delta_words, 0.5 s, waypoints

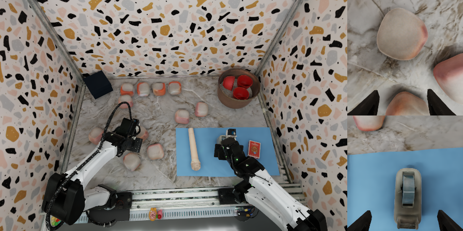R 264 888 319, 2 75 66, 100 1 -4, 85. L -192 893 337, 8 94 33, 97 0 -24, 60. Camera 978, 1 87 49, 100 -1 0

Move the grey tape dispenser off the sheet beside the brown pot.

R right 4 down 6 near 3 tipnear 1 tipright 1 open 1 L right 2 down 1 away 4 tipaway 1 close 1
